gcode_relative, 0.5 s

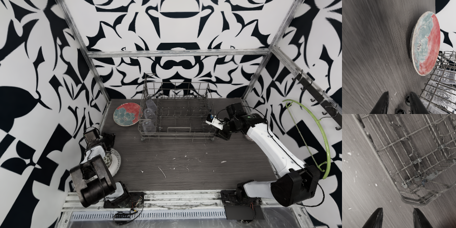R 294 -201 200, 35 28 -89, 84 -51 17, 35. L 335 417 93, 75 -8 -65, 61 -27 74, 25. Camera -129 63 888, 63 -1 -78, -2 -100 0

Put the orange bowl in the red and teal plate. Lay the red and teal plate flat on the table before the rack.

T1 G91 G1 X15.5 Y-33.0 Z-0.9 A-0.7 B0.3 C-10.8 S35.7
T2 G91 G1 X52.4 Y-20.4 Z-15.9 A-8.5 B-4.3 C4.6 S24.0
